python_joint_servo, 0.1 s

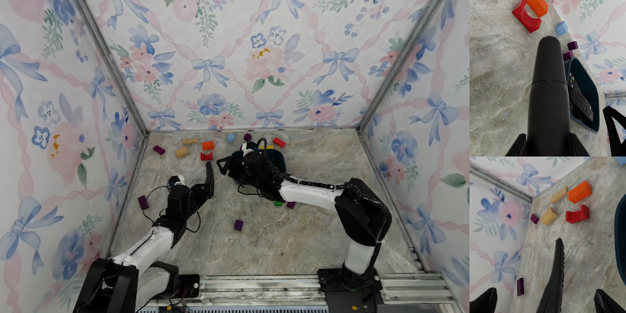R joints 48 107 71 12 3 59, 375 96 176, 66 64 -40, 12 -62 -78, 80. L joints -16 64 20 17 6 -60, 316 189 117, 82 -36 -45, 18 -58 80, 37. Camera -118 68 882, 61 0 -80, -3 -100 -2
right.servo_j([0.839, 1.863, 1.241, 0.216, 0.056, 1.028])
right.gripper.move(0.080)
left.servo_j([-0.286, 1.111, 0.342, 0.304, 0.111, -1.050])
left.gripper.move(0.037)

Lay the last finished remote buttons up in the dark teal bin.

right.servo_j([0.841, 1.861, 1.218, 0.266, 0.059, 1.705])
right.gripper.move(0.081)
left.servo_j([-0.282, 1.107, 0.366, 0.371, 0.189, -1.604])
left.gripper.move(0.000)
